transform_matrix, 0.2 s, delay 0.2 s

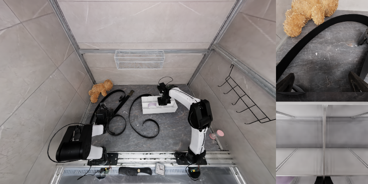R 397 -162 89, 12 -4 -99, 4 -100 4, 2. L 352 356 63, 83 23 -51, 24 -97 -5, 94. Camera -50 66 798, 65 -1 -76, -1 -100 0
right matrix: 0.992 0.040 0.120 0.397 0.045 -0.998 -0.039 -0.162 0.118 0.044 -0.992 0.089; gripper: 0.002
left matrix: 0.505 0.244 0.828 0.352 0.084 -0.969 0.234 0.356 0.859 -0.049 -0.509 0.063; gripper: 0.094

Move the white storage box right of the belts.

right matrix: 0.983 0.037 0.180 0.431 0.037 -0.999 0.001 -0.224 0.180 0.006 -0.984 0.115; gripper: 0.000
left matrix: 0.504 0.244 0.828 0.352 0.084 -0.969 0.234 0.356 0.859 -0.049 -0.509 0.063
